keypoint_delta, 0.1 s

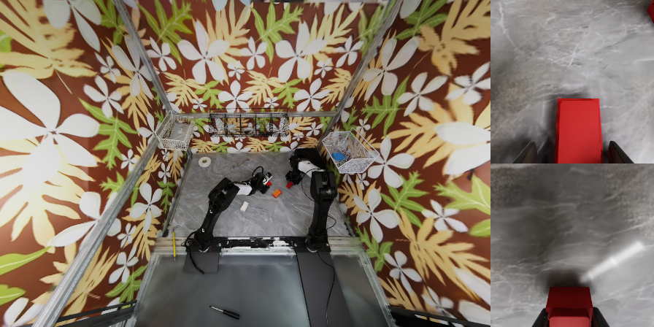R 325 896 540, -1 100 2, 77 2 -64, 31. L 140 905 531, 56 68 47, 64 0 -77, 55. Camera 922, -1 77 64, 100 2 0

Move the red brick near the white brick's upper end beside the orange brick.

R500507498524501476476500515 L501499500498501501504501495
